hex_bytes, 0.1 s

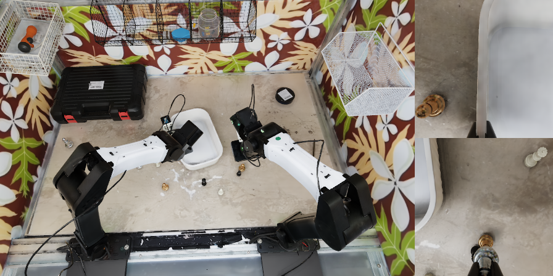R 116 781 391, -8 94 32, 97 -1 24, 12. L -123 838 446, -11 83 54, 94 -9 34, 6. Camera 899, -1 87 50, 100 1 0

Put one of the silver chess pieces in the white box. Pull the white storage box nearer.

800800800800800800FFF8018007FB7FE8077FFA15
